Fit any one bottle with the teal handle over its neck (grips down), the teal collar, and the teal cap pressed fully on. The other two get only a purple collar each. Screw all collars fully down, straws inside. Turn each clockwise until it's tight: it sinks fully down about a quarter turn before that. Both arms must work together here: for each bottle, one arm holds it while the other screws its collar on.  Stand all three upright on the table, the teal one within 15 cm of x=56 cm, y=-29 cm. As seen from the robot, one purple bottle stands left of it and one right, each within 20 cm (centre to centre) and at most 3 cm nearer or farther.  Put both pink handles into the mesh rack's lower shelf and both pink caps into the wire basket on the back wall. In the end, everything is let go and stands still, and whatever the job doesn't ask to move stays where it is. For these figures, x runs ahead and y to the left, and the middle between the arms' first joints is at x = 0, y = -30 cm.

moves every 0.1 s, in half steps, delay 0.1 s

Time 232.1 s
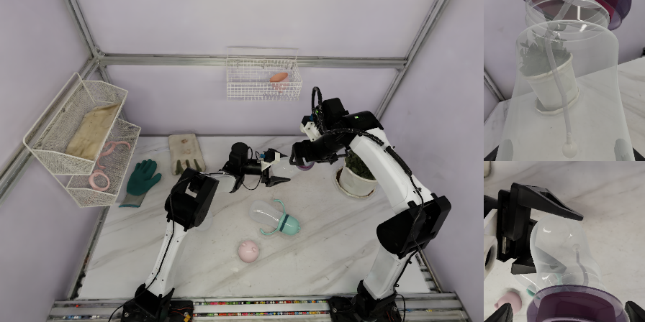C550 R554656385469590531593522529087 L548675394600502493493531405078

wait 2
R500502500506502500500
R500502500512504499500
R502500502522508498500
R502496506532510497500
R501490512540512499500
R497488518542512499500
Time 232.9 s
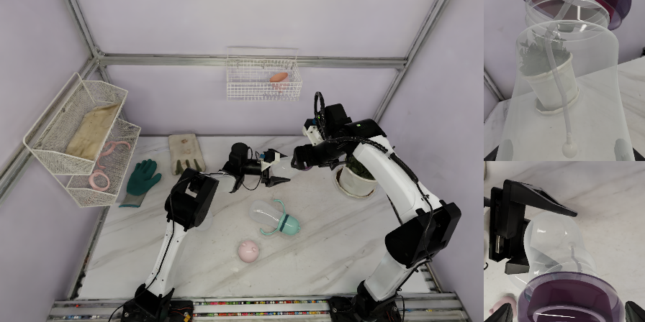C550 R555658383471588537594520527087 L548675394600502493493531405078

R498486524540512499500
R498486526538512499500
R498490524528510500500
R498492520520508498500
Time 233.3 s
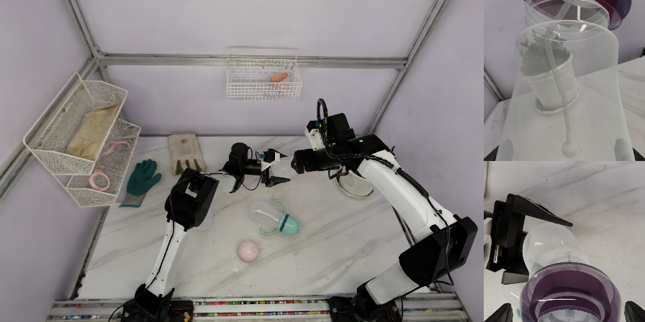C550 R555657384473581552595515526087 L548675394600502493493531405078

R497492518514504499460
R497496510510502499460
R498500506506502500460
R498500506506502500460
